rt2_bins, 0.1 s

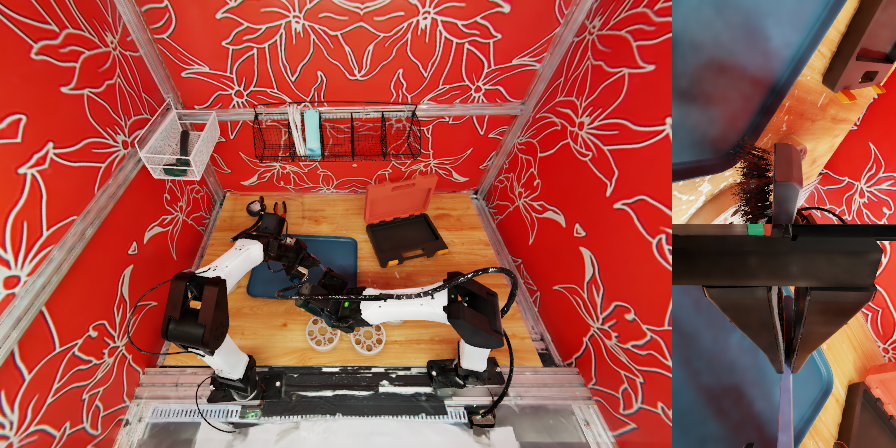R 256 69 143, 87 13 -47, 46 -53 71, 35. L 310 101 125, 9 -76 -65, 47 -54 70, 7. Camera -143 45 865, 64 -2 -77, -5 -100 -2

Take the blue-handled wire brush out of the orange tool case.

0 127 128 129 129 128 129 153 128 127 128 128 128 128 255
